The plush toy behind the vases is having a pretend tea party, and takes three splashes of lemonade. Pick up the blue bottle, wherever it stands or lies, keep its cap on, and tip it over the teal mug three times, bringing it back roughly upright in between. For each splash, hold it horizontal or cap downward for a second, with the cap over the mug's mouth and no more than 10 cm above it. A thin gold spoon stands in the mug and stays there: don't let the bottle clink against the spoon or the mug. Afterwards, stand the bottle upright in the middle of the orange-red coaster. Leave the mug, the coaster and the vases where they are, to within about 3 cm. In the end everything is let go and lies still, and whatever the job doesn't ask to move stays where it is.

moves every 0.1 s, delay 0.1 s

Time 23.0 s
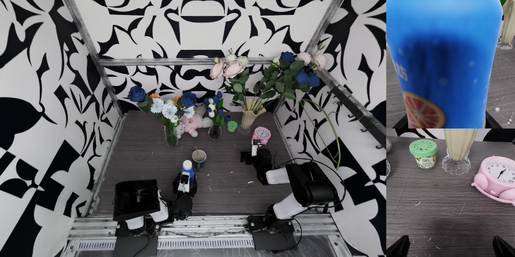C551 R587708378502550587600494501094 L495696336515512598599504484064

L501502501502501494490
L500504500501501496490
L500505500
L500505500
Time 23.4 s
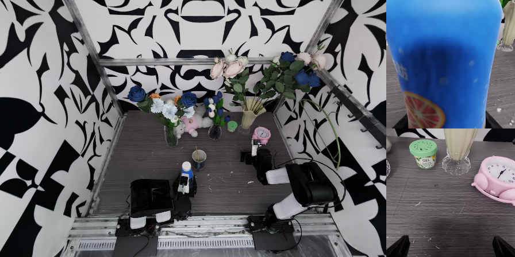C551 R587708378502550587600494501094 L495698336515509599599501485064

L500506500499502500531
L501506500499502500531
L501505500498502500525
L501503500
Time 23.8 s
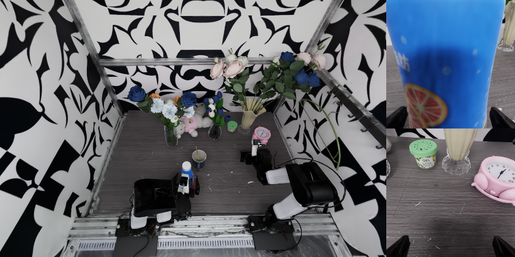C551 R587708378502550587600494501094 L495698336514509599599501485093

L501502500
hold
L499497495
L497494490499502500500
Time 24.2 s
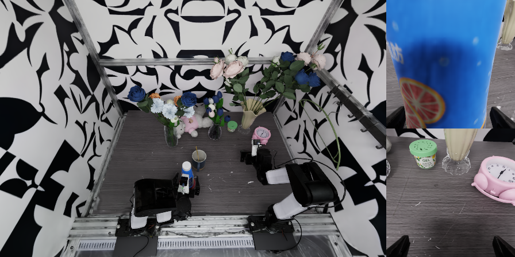C551 R587708378502550587600494501094 L495699336516510598599501484093

L496489481498504501500
L494488475497505502500
L491490474496505504500
L487495475495504507500
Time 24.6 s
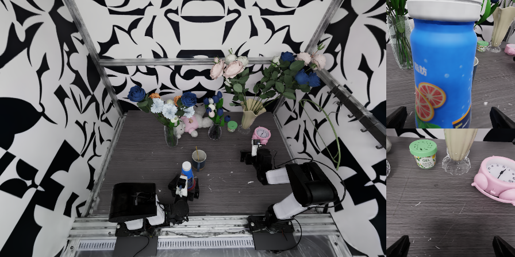C551 R587708378502550587600494501094 L495693330524511597597495477093

L484501478495504511500
L482504479495504513500
L481507482496503514500
L482506484497503514500
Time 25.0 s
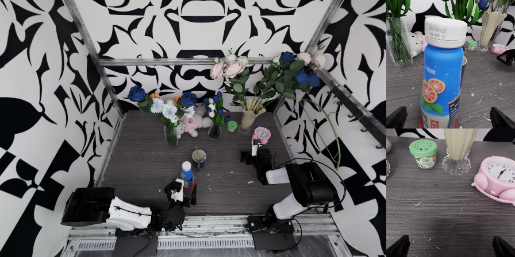C551 R587708378502550587600494501094 L493688322532515593595491469093

L486504490499501512500
L489502494500499509500
L492501498501498507500
L495498500502498505500
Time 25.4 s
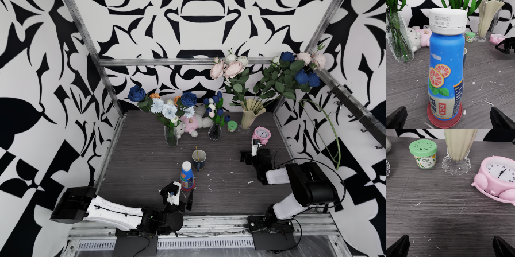C551 R587708378502550587600494501094 L490689318535521591594496465093

L497495501502498503500
L499494501502498501500
L499494501502498501500
L500493501
